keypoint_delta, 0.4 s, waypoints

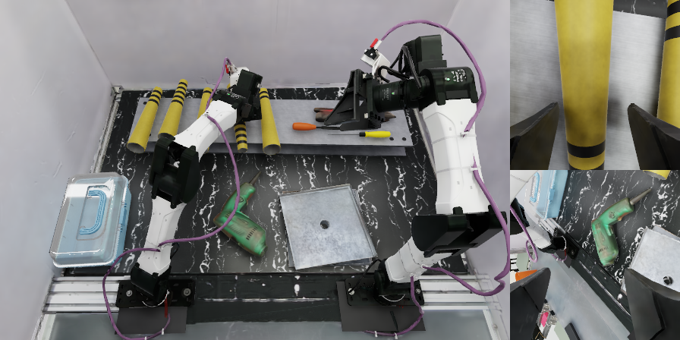R 181 576 472, -78 55 30, 62 69 36, 72. L -53 834 711, -9 70 71, 99 -1 13, 68. Camera 940, -1 86 51, 100 1 0

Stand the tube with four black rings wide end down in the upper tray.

R500500500497497498503503501 L497515504495502497503501499
